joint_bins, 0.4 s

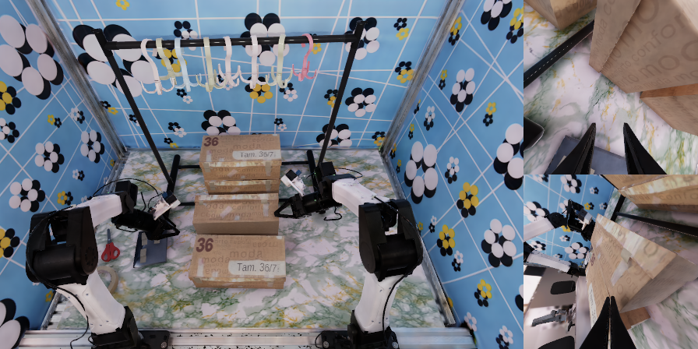R joints 9 108 72 -45 -65 -15, 334 -97 144, -7 90 -42, 45 -35 -82, 0. L joints 10 104 60 -42 41 55, 326 249 56, 15 -63 -76, -76 -56 32, 35. Camera -118 -51 879, 64 1 -77, 0 -100 -1

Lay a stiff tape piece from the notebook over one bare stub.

127 133 121 130 133 122 0 129 96 93 162 96 71 100
